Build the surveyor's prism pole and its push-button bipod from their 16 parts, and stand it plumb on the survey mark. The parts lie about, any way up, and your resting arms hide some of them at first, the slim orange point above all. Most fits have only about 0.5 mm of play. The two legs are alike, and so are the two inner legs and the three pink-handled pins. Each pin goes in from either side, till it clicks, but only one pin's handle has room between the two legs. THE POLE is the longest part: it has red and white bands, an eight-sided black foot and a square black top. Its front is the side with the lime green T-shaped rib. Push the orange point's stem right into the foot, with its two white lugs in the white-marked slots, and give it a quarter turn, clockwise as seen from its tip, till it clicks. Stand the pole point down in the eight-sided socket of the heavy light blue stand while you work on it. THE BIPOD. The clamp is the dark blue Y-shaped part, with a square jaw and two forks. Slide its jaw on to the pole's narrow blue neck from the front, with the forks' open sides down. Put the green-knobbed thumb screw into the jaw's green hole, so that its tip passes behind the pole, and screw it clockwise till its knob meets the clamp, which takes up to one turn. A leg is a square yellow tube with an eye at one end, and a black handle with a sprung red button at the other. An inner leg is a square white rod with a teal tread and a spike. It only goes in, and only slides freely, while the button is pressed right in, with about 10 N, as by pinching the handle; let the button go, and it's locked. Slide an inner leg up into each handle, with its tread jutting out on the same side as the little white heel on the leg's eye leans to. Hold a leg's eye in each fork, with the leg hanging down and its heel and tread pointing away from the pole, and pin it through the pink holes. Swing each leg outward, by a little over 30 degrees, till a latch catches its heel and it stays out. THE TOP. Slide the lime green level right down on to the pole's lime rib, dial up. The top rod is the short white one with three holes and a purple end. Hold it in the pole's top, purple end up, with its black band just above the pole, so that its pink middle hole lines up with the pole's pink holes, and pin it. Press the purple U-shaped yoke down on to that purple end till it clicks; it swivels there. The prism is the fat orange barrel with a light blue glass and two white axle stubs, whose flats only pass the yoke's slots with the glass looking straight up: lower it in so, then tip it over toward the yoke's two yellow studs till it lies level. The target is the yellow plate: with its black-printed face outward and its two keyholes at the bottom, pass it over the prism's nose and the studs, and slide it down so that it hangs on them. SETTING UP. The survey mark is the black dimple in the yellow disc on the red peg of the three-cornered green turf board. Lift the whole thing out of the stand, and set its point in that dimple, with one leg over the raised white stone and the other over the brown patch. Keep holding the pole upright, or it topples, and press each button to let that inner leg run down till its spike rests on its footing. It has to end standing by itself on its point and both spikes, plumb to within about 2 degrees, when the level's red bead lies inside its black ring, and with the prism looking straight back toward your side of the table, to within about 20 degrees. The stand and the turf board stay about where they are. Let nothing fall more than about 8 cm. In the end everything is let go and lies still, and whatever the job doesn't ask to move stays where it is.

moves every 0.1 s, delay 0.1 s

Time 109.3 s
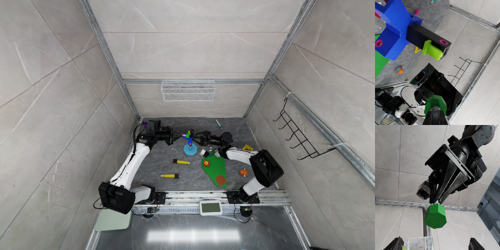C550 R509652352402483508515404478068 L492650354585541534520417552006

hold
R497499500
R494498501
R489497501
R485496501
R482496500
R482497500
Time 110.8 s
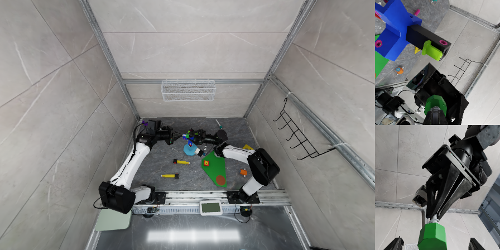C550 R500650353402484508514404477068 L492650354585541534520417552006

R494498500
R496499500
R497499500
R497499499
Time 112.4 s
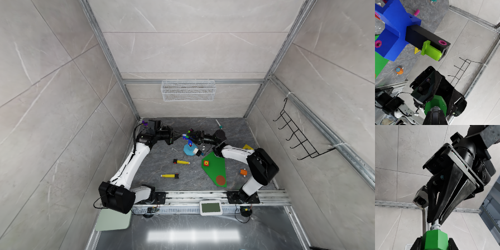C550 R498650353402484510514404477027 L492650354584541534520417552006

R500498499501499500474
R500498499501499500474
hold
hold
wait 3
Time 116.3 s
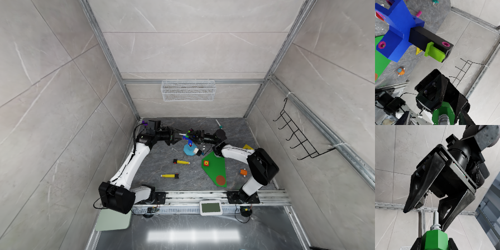C550 R498649353402483509515404475026 L491650354584542534520417552047

R514516501497511499490 L494492497
R521515499499516499490 L490492495
R528514497501520499490 L485489493
R530511497504523500490 L482486490
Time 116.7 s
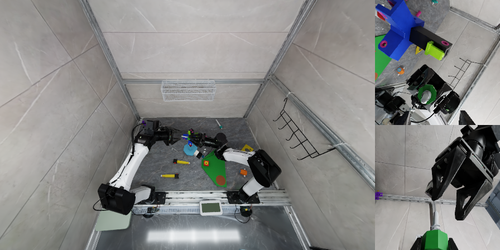C550 R504657352403487522509402481026 L488649353584542535519417553047

R531513499504524499490 L483487489504503502500
R531515499504525498490 L486491488506504504500
R531513500505525497490 L494499490510506508500
R532512500506525496490 L499505492513507510500
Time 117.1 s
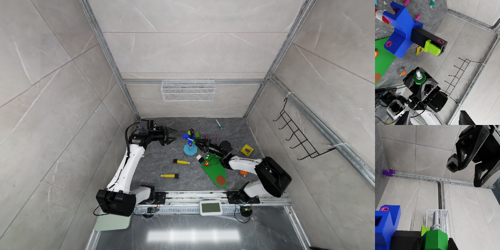C550 R512664351409491542501402481026 L483646351583542536522415548047

R532513501506525494490 L503509496517507513500
R532516501504525493490 L503513499519506515500
R526521504504524492490 L505518500520506516500
R520524507504524491490 L505519503521505516500
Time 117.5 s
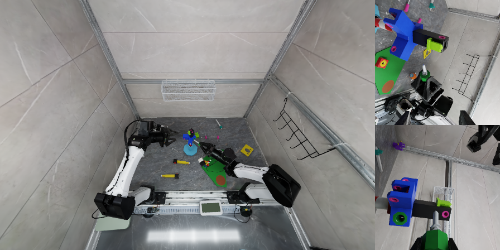C550 R522670349423495563489403479026 L484649348581546537536412531047

R509526512505522490490 L505517506523505516500
R501524514506521491490 L505515508524505516500
R496514517507516494490 L505513509525505516500
R495501518508512497490 L505513509525504516500
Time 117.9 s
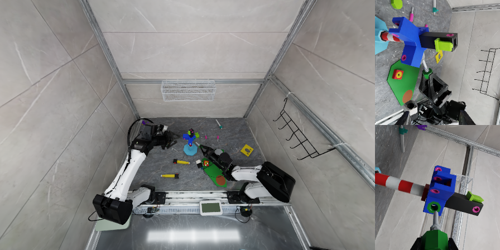C550 R522682351434506575474405484026 L486654347577550540548413514047

R496485517509508502490 L504512509526504516500
R494475514510504505490 L504511510526504516500
R494476507509501505490 L504510511526504516500
R495480503507499504490 L505510511526504516500
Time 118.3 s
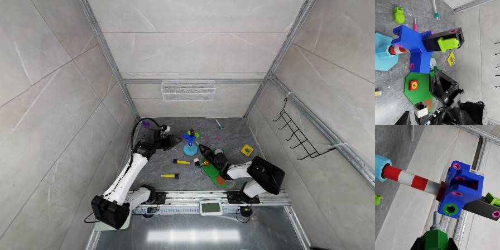C550 R522685356442506581469406484026 L488659347572552546562422491047

R495483502506499503490 L505510511526504516500
R495484501506499503490 L505509511527504515500
R495484502506499503490 L505508511527504515500
R495484501506499503490 L505507511527503515500
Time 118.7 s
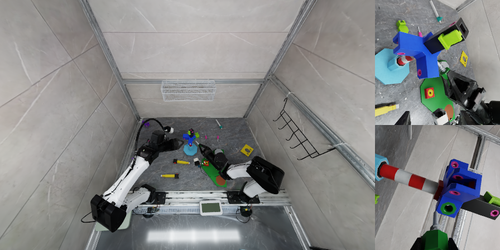C550 R522684356442505581469406484026 L490664347568553550570434474047

R495486501505499503490 L505505511527503514500
R497491500503499502490 L504503512525502513500
R498496499 L503500512522501510500
L503498512520500509500
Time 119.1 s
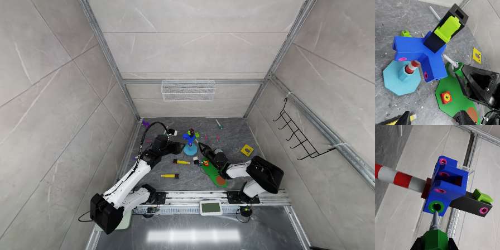C550 R521681356442500581472406479026 L491669347564552556576451458047

L503499510519500508500
L504499509519501508500
L502497508515500506500
L502495509513499505500
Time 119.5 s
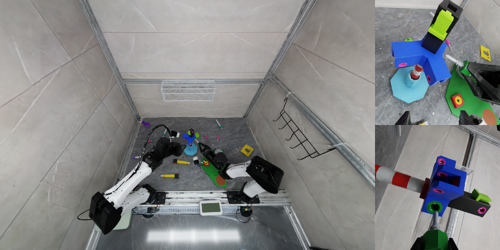C550 R521680356441499581472406479026 L492671347562550561578464450047

L502494508512499504500
L502495507510499502500
L501496506508499501500
L501495506507498500500
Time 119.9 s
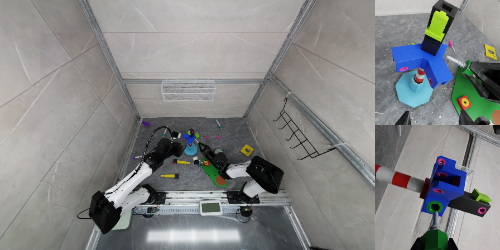C550 R521680356441499581472406479026 L493672348561548563579471446047

L502494506506498499500
L502494505505498499500
L502494505505499499500
L501495504504499499500
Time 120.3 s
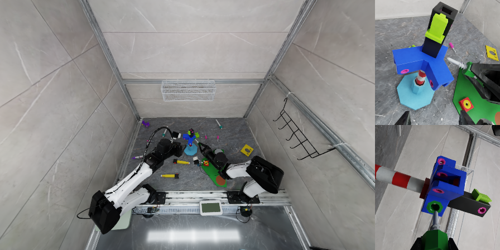C550 R521680356441499581472406479026 L493671349560547565580473446047

L500497503
L500498502
hold
hold
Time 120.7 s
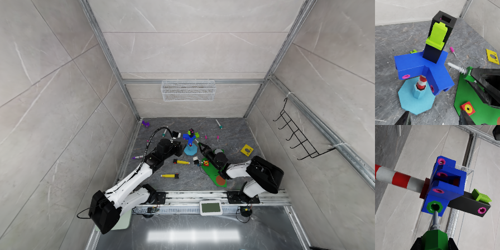C550 R521680356441499581472406479026 L493670350560544567580474446047

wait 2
R499500501
R498500502
R497500503
R496499504500500499490
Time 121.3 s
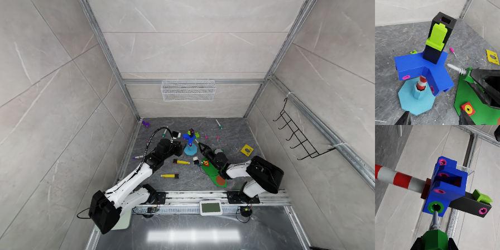C550 R521681356441500581472406479026 L493670350560544567580474446047

R497499503
R498500502
R499501502
R499500501
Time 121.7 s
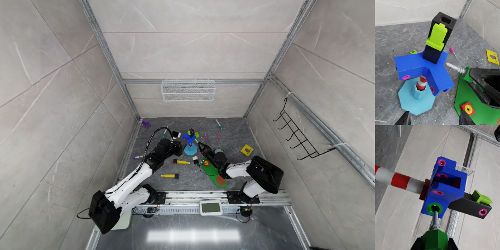C550 R520680357441500581471406479026 L493670350560544567580474446047

R499499501
R499499501
hold
hold
